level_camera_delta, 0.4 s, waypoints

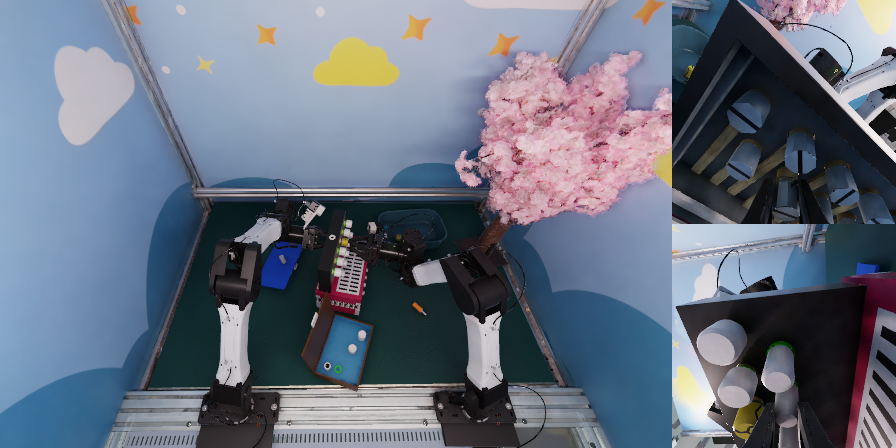R 55 739 546, -98 -2 21, -4 99 -11, 18. L -2 735 557, 99 9 -12, -2 -68 -73, 18. Camera 903, 1 76 65, 100 -1 0

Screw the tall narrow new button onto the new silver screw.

R500500499502500499482 L501501501488499502513
